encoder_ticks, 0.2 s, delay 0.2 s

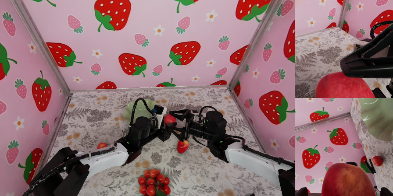R joints 21 81 37 30 -36 97, 336 -73 211, 53 83 -19, -32 -2 -95, 86. L joints -45 98 52 33 8 -13, 341 -65 201, 58 -78 -22, -74 -62 25, 54. Camera -48 43 804, 67 -2 -75, -4 -100 -2
2285,2968,2464,2394,1635,3149,86,1536,3168,2643,2425,2144,1902,54

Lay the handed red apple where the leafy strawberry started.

2214,2833,2419,2215,1541,3018,86,1545,2982,2531,2252,2068,1823,43
